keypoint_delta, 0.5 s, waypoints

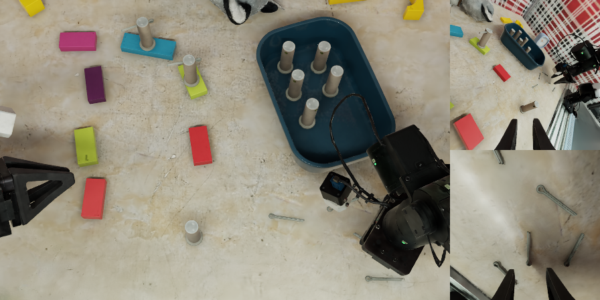R 218 808 174, -7 100 5, 56 0 83, 31. L -209 686 226, 87 33 37, 49 -64 -59, 15. Camera 853, 0 93 36, 100 0 0

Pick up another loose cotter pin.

R499514503504500515491499495 L500500500498502502502497497
